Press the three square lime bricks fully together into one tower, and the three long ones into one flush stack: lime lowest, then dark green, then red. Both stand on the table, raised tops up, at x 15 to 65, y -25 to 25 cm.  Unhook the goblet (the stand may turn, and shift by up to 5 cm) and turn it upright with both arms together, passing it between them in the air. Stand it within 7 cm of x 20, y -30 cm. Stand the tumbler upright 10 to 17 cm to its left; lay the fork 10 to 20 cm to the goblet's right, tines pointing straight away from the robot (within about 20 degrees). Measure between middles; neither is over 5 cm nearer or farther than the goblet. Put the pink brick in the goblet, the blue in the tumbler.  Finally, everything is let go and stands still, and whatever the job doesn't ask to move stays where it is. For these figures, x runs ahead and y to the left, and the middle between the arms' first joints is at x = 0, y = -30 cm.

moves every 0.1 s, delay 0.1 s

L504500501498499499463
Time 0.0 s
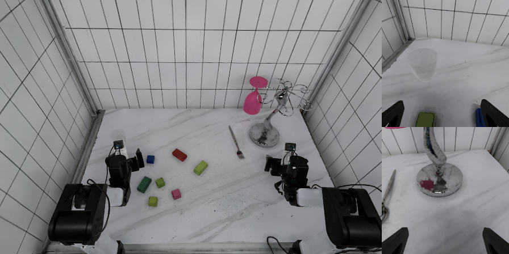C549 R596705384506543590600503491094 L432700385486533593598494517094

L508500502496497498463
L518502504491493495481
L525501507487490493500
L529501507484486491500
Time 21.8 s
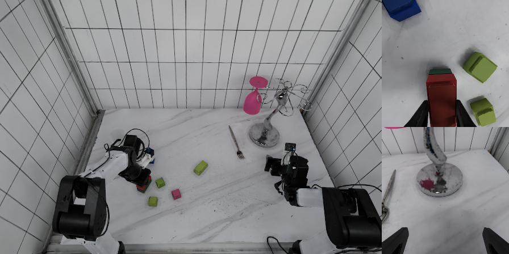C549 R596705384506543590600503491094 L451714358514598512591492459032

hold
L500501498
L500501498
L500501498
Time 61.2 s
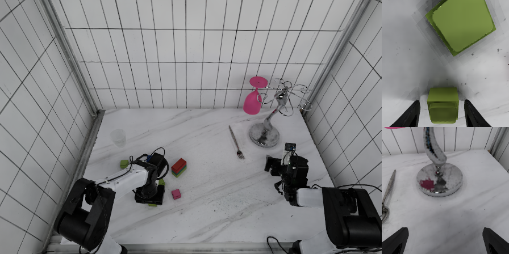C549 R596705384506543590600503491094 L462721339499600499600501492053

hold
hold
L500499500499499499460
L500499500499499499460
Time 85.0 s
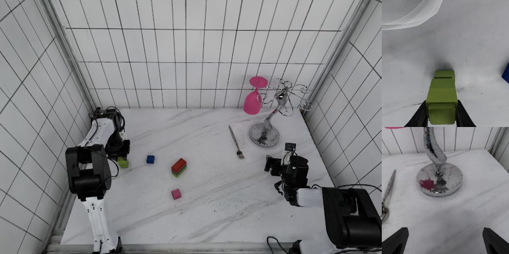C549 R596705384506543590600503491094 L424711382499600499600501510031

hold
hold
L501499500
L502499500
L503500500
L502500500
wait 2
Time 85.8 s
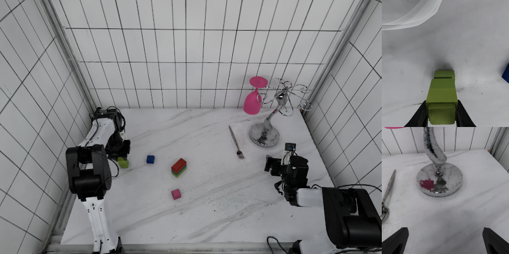C549 R596705384506543590600503491094 L424711382498600499600502510031

hold
L501498500
L501496501
L501496501
L501497501
L502497500
L503497500
L502497500
L502497500
L502497500
L502497500
L502497500
L500497500
L498497500
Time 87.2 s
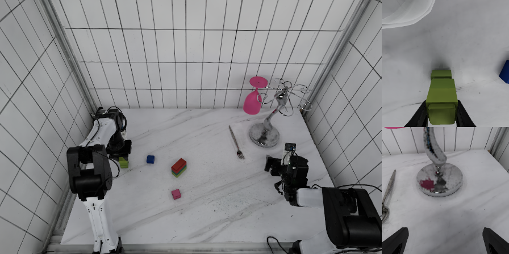C549 R596705384506543590600503491094 L425711382499600499600501509031

L497497501
L498497502
L498497502
L499498502
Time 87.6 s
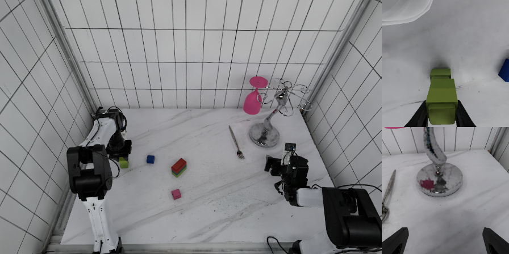C549 R596705384506543590600503491094 L426710382499600498600501509031

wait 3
L499499501
hold
L498500501
L498501500
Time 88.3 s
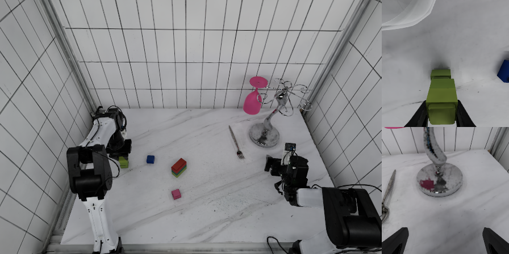C549 R596705384506543590600503491094 L425710382499600499600501509031

L497501499
L497501500
L497502500
L497502500
L496502500
L497502500
L498502500
hold
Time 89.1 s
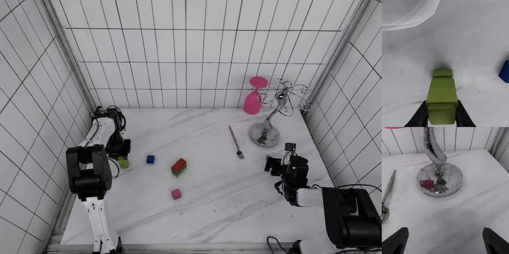C549 R596705384506543590600503491094 L425710382499600499599501510031

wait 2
L500502500
L500503500
L500503500
L500504500
L500504499
L500505498
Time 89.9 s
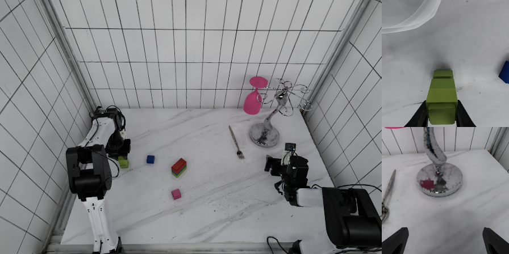C549 R596705384506543590600503491094 L425710383499600500600501509031

L500505498
L501505497
L500504497
L501504497
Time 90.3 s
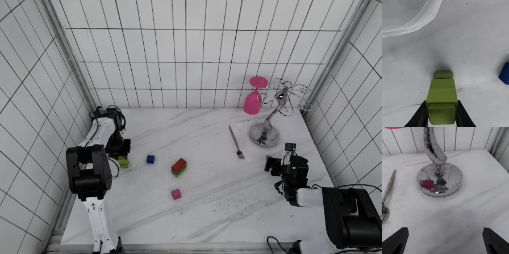C549 R596705384506543590600503491094 L425710383499600500600501509031

L500503497
L500502498
L500502499
L500501499
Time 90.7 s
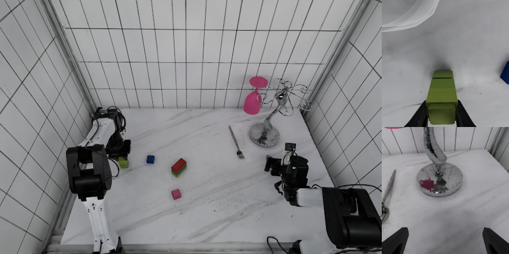C549 R596705384506543590600503491094 L425711382499600499600501509031

hold
L500503499
L500505499
L500508498498500500490
L501512496497500500490
L501515494496500500490
L501519492494500499490
L502522491493500499490
L502526489492500499490
L502529487491500499490
L502532485490500499490
L503535483488500498490
L503539481487500498490
L503542479486500498490
L503545477485500498490
L500500500500500500490
L500500500
L500503499
L500503498
L500505498
L500507498
L500511497498500500490
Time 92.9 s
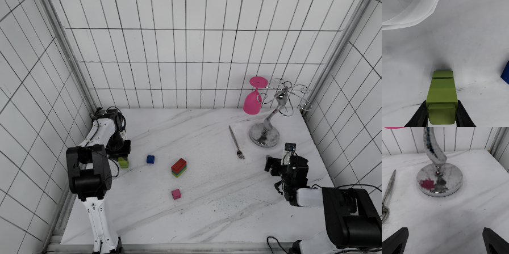C549 R596705384506543590600503491094 L425711382499600499600501509031

L501512495496500499490
L501514493495500499490
L501517492494500499490
L501521490493500499490
L501524488491500499490
L502527486490500499490
L502531484489500499490
L503534482488500498490
L503537480487500498490
L503540478485500498490
L503543476484500498490
L504546474483500498490
L504549472482500498490
L505552471481500497490
L500500500500500500490
L500500500
L500505497
L500505497
L500505497498500500523
L501505497498500500523
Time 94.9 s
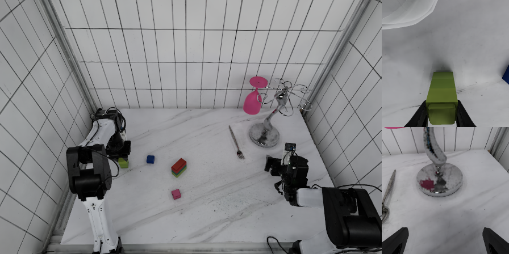C549 R596705384506543590600503491094 L425712382499600499600501509032

L501505497498500500521
L500502499
L500499501
L500498501
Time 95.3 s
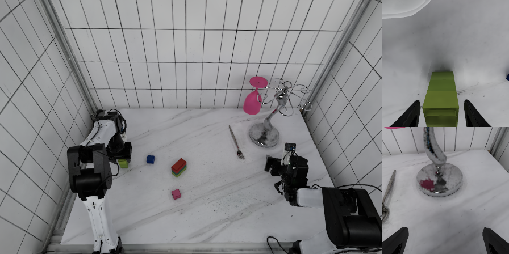C549 R596705384506543590600503491094 L425714381499600497600501509053

L500493501
L500489501
L499478504
L499467506502501500500
L493460522507504500500
L488461532510508499500
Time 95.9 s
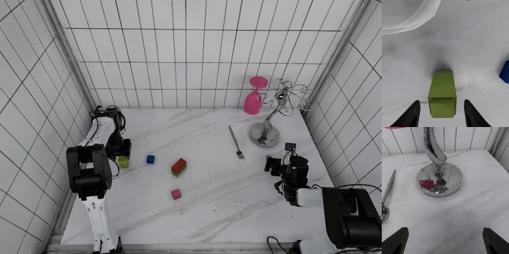C549 R596705384506543590600503491094 L424707384499600501600501508053

L482466544513511499540
L479473549514513499540
L483488544512512499521
L487498539510511499500
